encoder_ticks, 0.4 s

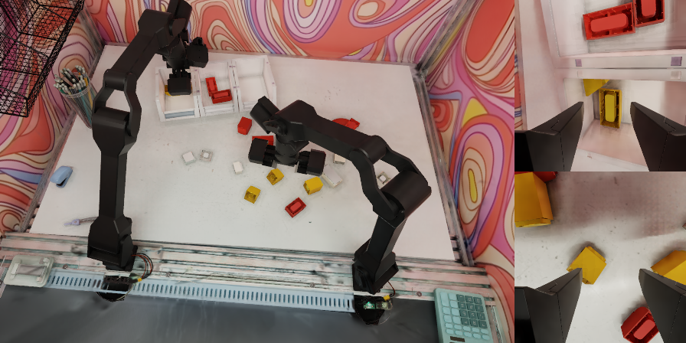R joints 43 104 76 -60 7 53, 259 -91 63, 11 -7 -99, -17 -98 5, 50. L joints -10 134 130 -66 -6 72, 529 230 112, 35 4 -94, -92 -15 -35, 40. Camera -159 -29 811, 47 2 -88, 8 -100 2
2538,3228,2915,1361,2131,2647,50,1933,3575,3530,1295,1979,2865,40

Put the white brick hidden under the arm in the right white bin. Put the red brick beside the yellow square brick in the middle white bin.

2201,3140,2804,1409,2002,2074,49,1767,3584,3539,1243,1978,2846,66
